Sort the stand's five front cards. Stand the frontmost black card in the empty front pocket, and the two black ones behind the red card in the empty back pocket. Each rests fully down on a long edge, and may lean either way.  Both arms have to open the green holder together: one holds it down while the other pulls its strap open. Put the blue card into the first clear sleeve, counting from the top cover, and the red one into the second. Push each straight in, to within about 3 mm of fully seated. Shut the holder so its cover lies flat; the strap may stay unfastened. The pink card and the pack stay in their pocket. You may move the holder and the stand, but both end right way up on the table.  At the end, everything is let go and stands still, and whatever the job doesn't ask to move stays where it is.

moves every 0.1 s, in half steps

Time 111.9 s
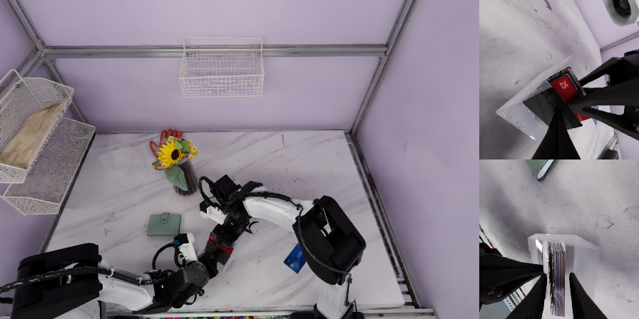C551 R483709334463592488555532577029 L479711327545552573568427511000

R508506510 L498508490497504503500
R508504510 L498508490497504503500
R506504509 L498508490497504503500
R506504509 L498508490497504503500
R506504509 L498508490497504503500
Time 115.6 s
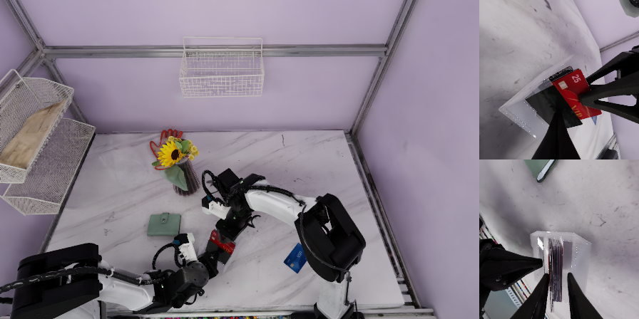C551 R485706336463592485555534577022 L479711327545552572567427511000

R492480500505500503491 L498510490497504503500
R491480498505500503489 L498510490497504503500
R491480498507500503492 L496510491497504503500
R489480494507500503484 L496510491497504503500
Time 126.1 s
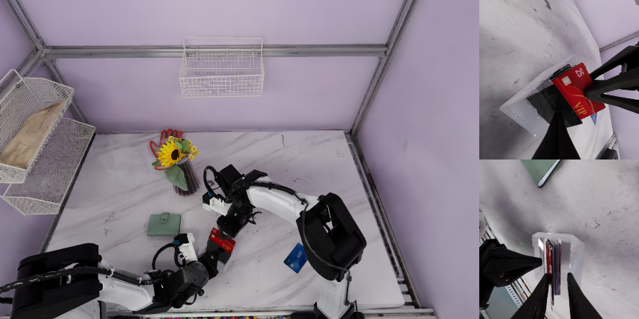C551 R485704338462591486554534577023 L479711327545552572567427511000

R503492505 L496510491497504505500
R503492505 L498510490497504505500
R503492505 L496510491497504505500
R503492505 L496510491497504505500
R503494505 L496510491497504505500
R503494505 L496510491497504505500
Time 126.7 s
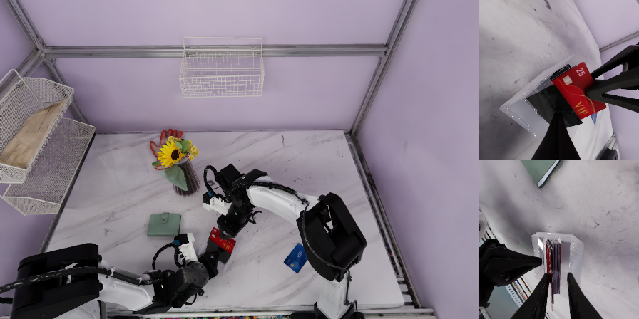C551 R485704338462592486554534577023 L479711327545552572567427511000

R503494505 L496510491497504505500
R503496503 L498510490497504505500
R503496503 L498510490497504503500
R501496504 L496510491497504505500
R501496504 L496510491497504505500
R501496504 L496510491497504505500
R501496504 L498510490497504505500
R501496504 L496510491497504505500
R503496503 L498510490497504505500
R501496504 L496510491497504505500
R501496504 L496510491497504505500
R503498503 L496510491497504505500
R500500502 L496510491497504505500
R500506500 L496510491497504505500
R498510498 L498510490497504505500
R497514497 L498510490497504505500
R497514497 L496510491497504505500
R497514497 L496510491497504505500
R498508498 L496510491497504505500
R500504502 L496510491497504505500
R501500504 L496510491497504505500
R503494505 L496510491497504505500
R503494505 L496510491497504505500
R503496505 L498510490497504505500
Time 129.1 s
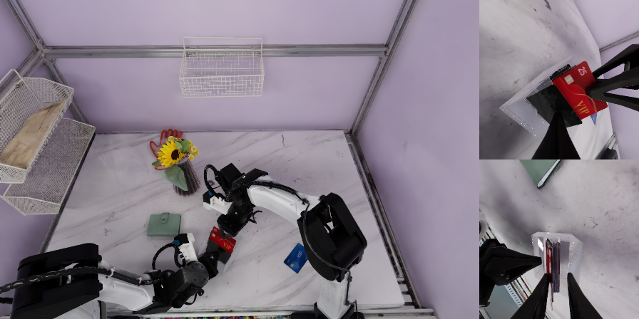C551 R486703338463592486554534577023 L479711327545552572567427511000

R503498503 L496510491497504505500
R501498504 L496510491497504505500
R501498504 L496510491497504505500
R501498504 L496510491497504505500
R501498504 L496510491497504505500
R501498504 L496510491497504505500
R501498504 L496510491497504505500
L498510490497504505500
R501498504 L496510491497504505500
L496510491497504505500
L496510491497504505500
R500498500502500502494 L496510491497504505500
R498496498502500502494 L496510491497504505500
R497496495502500502490 L496510491497504505500
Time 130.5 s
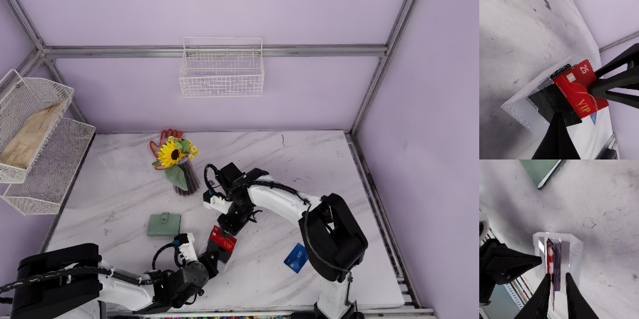C551 R486702339463592487554533577018 L479711327545552572567427511000

R494500493500500500493 L496510491497504505500
R492500490500500500492 L496512491495504505500
R489502486498500500495 L496512491495504505500
R489500486498500500490 L496512491495504505500
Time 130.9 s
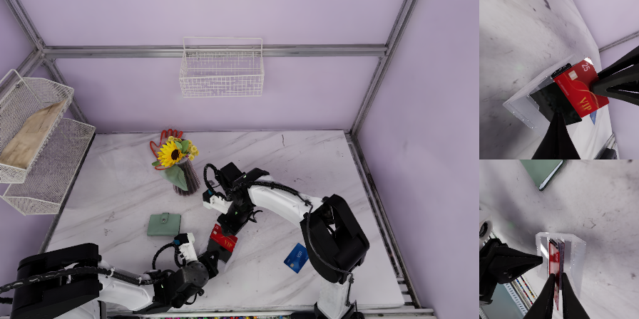C551 R486701338462592488554532578006 L479711327546552572567426511000

R489500486498500500493 L496512491495504505500
R491502488 L496512489497504505500
R492502490 L496512489497504505500
R492502490 L494512491497502505500
